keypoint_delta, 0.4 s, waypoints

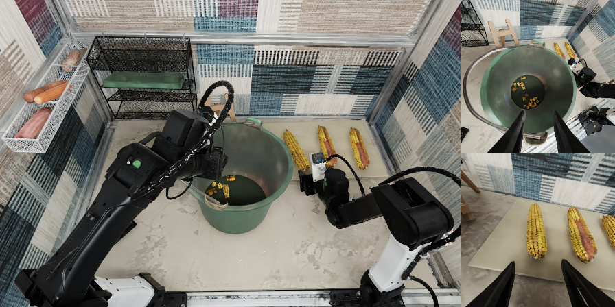R 294 822 568, -14 39 91, 97 -12 20, 72. L -29 529 399, 42 68 60, 90 -25 -35, 40. Camera 885, 1 79 62, 100 -1 0

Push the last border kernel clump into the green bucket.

R504478481496504497505503499 L500500500496501501504499498
